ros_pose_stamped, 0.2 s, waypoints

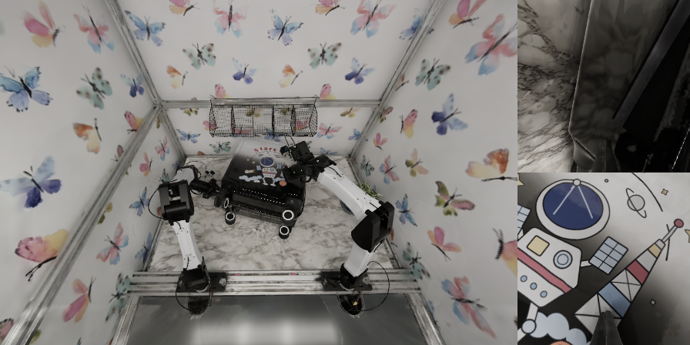R 408 -69 241, 52 29 -81, 50 -87 1, 0. L 403 258 83, 5 -80 -60, 6 -60 80, 0. Camera -116 65 897, 63 0 -78, -1 -100 0
right_pose: {position: {x: 0.4079, y: -0.0687, z: 0.2411}, orientation: {x: -0.919, y: -0.244, z: -0.301, w: 0.077}}
right_gripper: {position: 0.0000}
left_pose: {position: {x: 0.4034, y: 0.2579, z: 0.0829}, orientation: {x: 0.895, y: 0.039, z: 0.009, w: 0.445}}
left_gripper: {position: 0.0000}

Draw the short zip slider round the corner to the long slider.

right_pose: {position: {x: 0.4097, y: -0.0661, z: 0.2369}, orientation: {x: -0.920, y: -0.250, z: -0.294, w: 0.075}}
left_pose: {position: {x: 0.4016, y: 0.2643, z: 0.1008}, orientation: {x: 0.893, y: 0.032, z: 0.030, w: 0.448}}
left_gripper: {position: 0.0008}
